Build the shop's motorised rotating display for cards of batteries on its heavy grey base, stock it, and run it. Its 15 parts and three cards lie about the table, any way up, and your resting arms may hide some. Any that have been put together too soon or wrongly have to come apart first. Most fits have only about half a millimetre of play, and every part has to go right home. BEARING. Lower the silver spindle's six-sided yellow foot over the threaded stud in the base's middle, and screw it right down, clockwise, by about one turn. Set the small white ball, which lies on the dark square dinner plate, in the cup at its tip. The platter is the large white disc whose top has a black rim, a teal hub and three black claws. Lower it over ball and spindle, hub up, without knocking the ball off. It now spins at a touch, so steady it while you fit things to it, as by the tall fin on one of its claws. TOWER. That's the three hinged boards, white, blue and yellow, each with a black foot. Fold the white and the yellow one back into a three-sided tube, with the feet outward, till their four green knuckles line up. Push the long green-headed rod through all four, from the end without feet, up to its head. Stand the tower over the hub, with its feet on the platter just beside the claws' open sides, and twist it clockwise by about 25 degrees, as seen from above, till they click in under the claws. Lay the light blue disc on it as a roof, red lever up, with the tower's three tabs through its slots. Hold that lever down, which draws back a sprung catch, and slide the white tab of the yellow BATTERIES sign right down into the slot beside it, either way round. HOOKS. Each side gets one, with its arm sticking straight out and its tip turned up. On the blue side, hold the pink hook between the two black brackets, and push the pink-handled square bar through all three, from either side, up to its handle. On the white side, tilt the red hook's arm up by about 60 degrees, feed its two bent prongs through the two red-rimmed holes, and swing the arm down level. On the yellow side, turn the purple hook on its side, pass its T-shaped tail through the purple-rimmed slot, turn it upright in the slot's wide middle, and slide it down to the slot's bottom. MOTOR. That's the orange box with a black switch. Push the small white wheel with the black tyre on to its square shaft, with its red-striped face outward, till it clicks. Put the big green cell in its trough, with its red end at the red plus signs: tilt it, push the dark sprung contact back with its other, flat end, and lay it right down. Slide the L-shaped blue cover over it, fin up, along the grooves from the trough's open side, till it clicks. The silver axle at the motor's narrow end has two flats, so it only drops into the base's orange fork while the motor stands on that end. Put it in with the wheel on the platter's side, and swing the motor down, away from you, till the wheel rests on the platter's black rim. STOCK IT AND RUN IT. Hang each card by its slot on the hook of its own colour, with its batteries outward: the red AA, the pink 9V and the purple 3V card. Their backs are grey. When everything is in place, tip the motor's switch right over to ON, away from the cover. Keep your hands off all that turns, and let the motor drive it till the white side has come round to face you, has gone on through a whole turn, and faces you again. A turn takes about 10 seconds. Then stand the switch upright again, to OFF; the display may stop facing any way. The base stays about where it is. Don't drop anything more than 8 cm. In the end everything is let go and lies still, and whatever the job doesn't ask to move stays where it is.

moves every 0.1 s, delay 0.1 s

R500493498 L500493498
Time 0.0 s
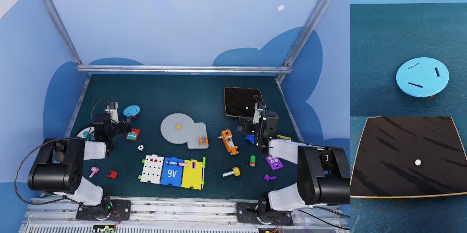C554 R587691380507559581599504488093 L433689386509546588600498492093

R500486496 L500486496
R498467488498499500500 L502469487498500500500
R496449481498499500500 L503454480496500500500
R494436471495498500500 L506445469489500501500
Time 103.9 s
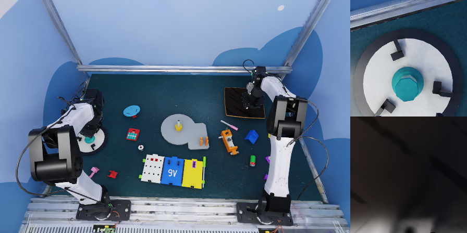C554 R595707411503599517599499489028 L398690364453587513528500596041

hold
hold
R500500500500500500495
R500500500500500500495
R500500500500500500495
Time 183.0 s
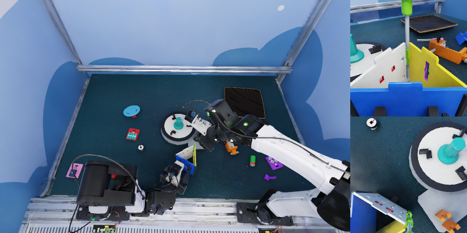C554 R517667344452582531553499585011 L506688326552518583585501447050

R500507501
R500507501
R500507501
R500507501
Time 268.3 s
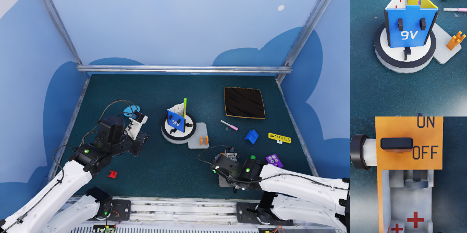C554 R551703318501594533600499497039 L468664347550565557580489441010

L422490494480466518500
L440493493483474514500
L455499493486481511500
L474503493490488508500
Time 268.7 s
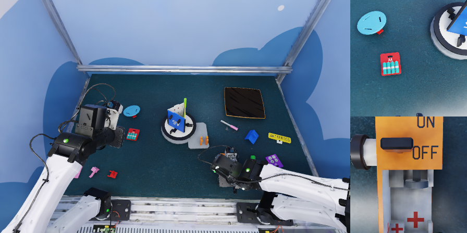C554 R551703318501594533600499497039 L446658348522578558596495471010

L486502495494493505500
L492499498497496503500
L494497501499496502500
L496496503500497502500
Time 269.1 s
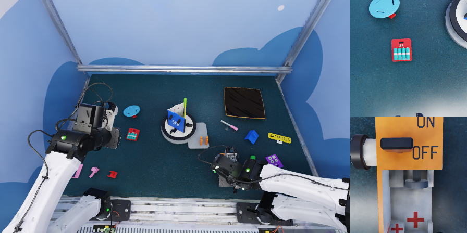C554 R551703318501594533600499497039 L442660346515583554597498476010

L496495503500497502500
L496496503500497501500
L497498502
hold
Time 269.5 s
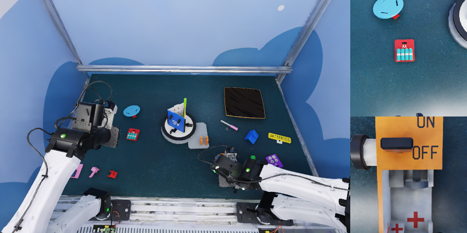C554 R551703318501594533600499497039 L441659347513583554598499478010

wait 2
R500502500
R500503500
R500507500
R500510500
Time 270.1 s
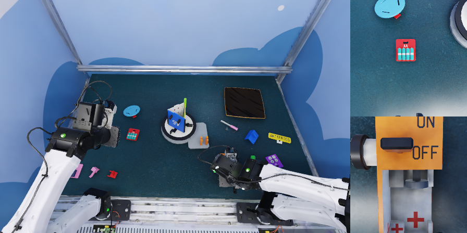C554 R551703318501594533600499497039 L441659347512583554598499479010

R500510500
R502512498
R504514497
R505514497
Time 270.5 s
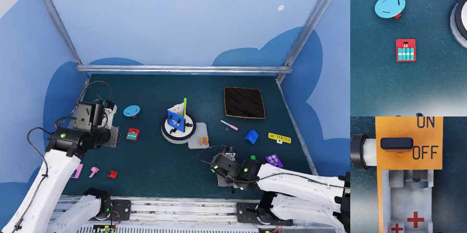C554 R550704318501594534600500497039 L441659347512583554598499479010

R505513497
R504512498
R504511498
R505510497
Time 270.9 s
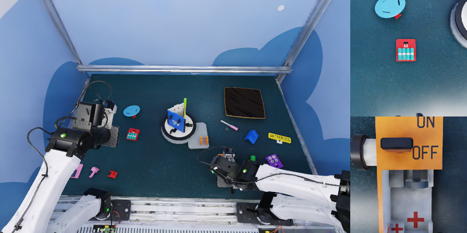C554 R550706318501594534600500497039 L441659347512583554598499479010

R505508497
R505507497
R505507497
R505507496
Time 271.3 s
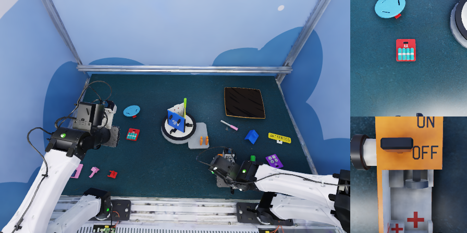C554 R550707319500594534600501497039 L441659347512583554598499479010

R505506497
R503504498
R502502499
R502502499
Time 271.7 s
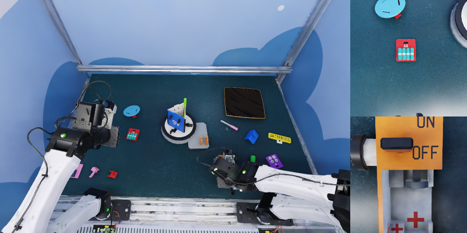C554 R551708318501594534600500497039 L441659347512583554598499479010

R502502499
R502502498
R502502498
R502502499
R502502499
R502502498
R502502498
R502502499
R502502499
R502502499
R502501498
R502501498
R502501499499500499514
R502501499499500499511
R502500498499500499512
hold
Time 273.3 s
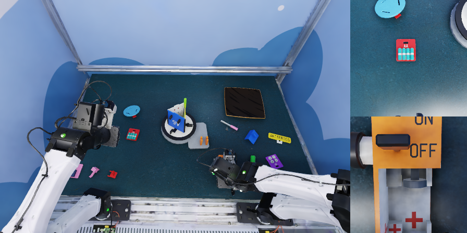C554 R551708318501594534600500497051 L441659347512583554598499479010

R500498500
R500498500
R500498500
R499498500
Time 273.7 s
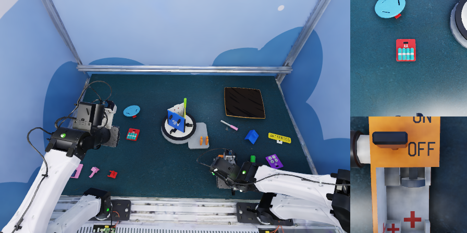C554 R552708318502594533600499497053 L441659347512583554598499479010

R499498501
R499498501498501501500
R498498501492501501500
R497498500487500501500
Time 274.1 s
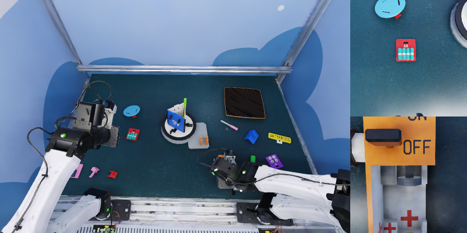C554 R552708318503595532600498496053 L441659347512583554598499479010

R497500498479499501500
R498502493473497501500
R498503490469497501500
R497502487467495502500
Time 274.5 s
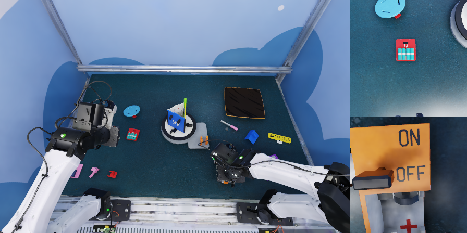C554 R552707320503599515600498492053 L441659347512583554598499479010

R497502485468495503500
R498501483469495503500
R498500483475496503500
R499499484480496502500
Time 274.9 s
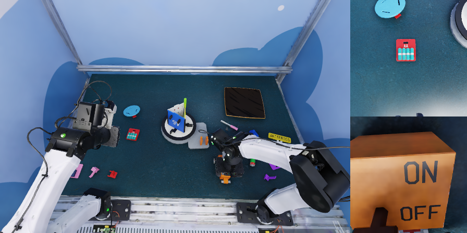C554 R552708320501599487600498493053 L441659347512583554598499479010

R500498485487497502500
R500499487491498501500
R501499489494499501500
R500500491495499501500
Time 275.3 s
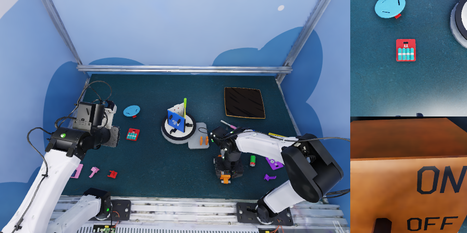C554 R551708319501597478600498495053 L441659347512583554598499479010

R500500492495499501500
R500500493496499501500
R501501495
R501500498
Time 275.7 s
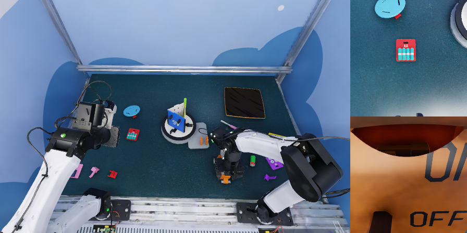C554 R551708317500597474600499496053 L441659347512583554598499479010

hold
hold
R500501500500500499494
R500501500500501499494
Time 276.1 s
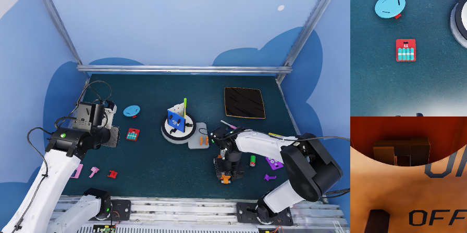C554 R551708317499596473600500497052 L441659347512583554598499479010

hold
hold
hold
hold
R500500501501500500479
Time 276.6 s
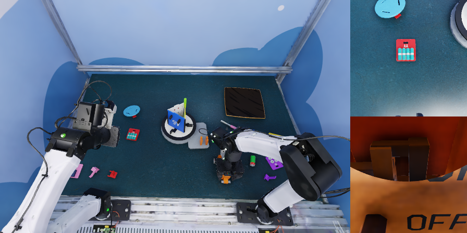C554 R551708316500596473600499496048 L441659347512583554598499479010

R500500501501500500479
R500500501501500500489
R500500501500500500489
R500500501500500500489
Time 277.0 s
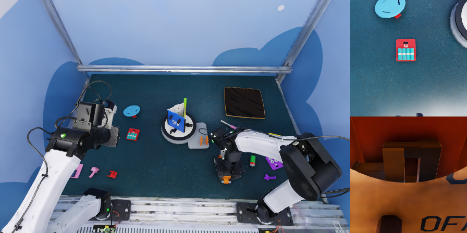C554 R551708317499596473600500496039 L441659347512583554598499479010

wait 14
R500496500
R500493500
R500485500
R501478499
R501477499
R502479498
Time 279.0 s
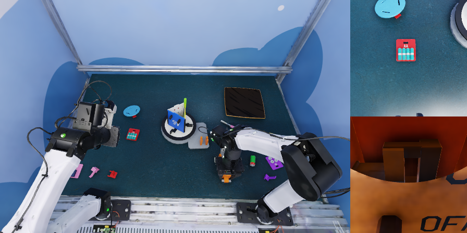C554 R551705317500596472600499496039 L441659347512583554598499479010

R502486497
R502491497
R501494498
R501495499
